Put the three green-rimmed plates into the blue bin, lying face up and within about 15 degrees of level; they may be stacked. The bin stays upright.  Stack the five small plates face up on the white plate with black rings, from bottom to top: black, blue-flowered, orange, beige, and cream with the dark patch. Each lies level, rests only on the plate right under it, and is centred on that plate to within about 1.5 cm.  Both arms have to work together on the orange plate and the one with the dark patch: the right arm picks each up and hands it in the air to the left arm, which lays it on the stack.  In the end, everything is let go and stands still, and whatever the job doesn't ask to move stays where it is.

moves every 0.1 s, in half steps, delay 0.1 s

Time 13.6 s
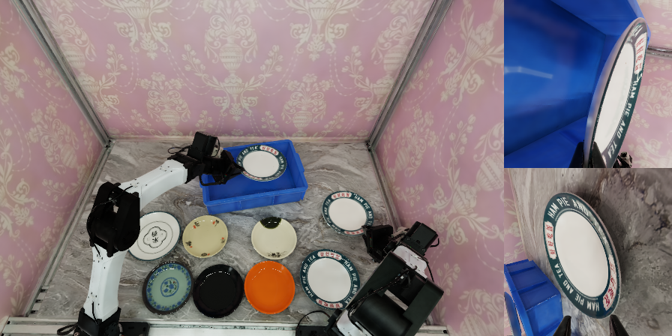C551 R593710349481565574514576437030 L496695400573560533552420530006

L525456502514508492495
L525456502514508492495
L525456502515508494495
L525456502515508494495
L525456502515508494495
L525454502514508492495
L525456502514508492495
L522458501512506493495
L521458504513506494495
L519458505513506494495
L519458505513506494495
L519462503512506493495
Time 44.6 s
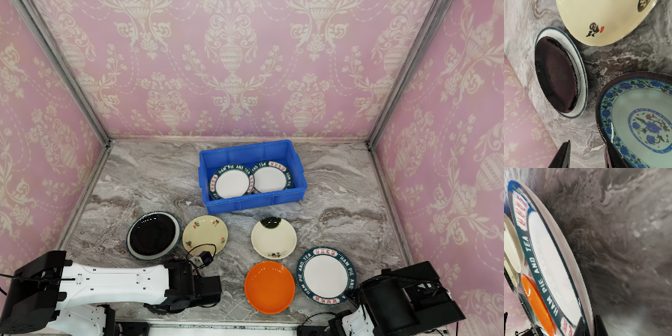C551 R571720304444570545549572451006 L443703316463570562536572440029

R524462501518498506495 L495492413504524509500
R506444515516496506495 L489494413504522509500
R485424530512492508495 L488494416507522510500
R472406540509494507495 L486494417507522510500
R462410560510494509495 L484510437507514510500
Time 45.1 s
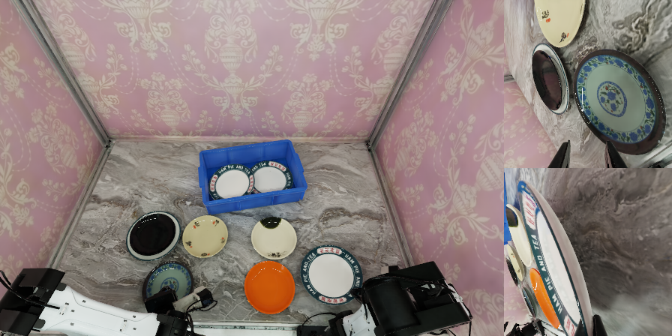C551 R574713305443568546552573457006 L447701299480568571521574436029

R453420574510500513495 L482524458505504511500
R447432584509502516495 L482536473505500511500
R463444570508508514495 L481532482505498511500
R471444574510510513495 L487530486503500507500
R473444583511508511495 L490526491502498506500
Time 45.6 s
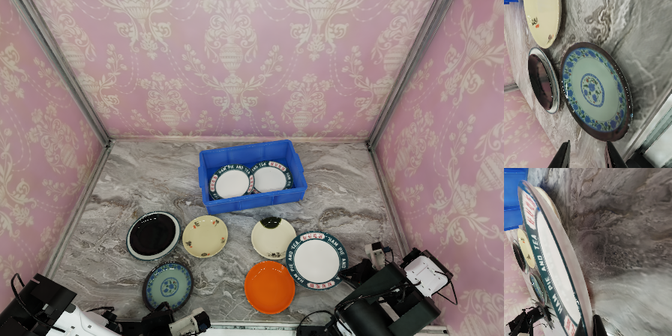C551 R564704314436567538556574462006 L446705291484565574515576436029

R465440596515504509495 L489528494502496506500
R477446584516508506495 L489522494501498508500
R479444587518508507495 L489516494501498508500
R475442593518506507495 L489510494501498508500
R465436606520500507495 L489508496501498508500
